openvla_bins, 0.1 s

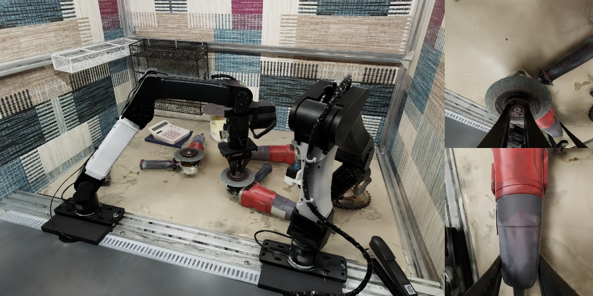R 223 184 836, -51 66 55, 55 -24 80, 48. L 44 67 905, 0 85 53, 93 -19 31, 20. Camera 600, -1 -88 -48

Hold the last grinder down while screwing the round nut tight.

128 128 128 128 128 128 102 127 130 129 127 135 134 0
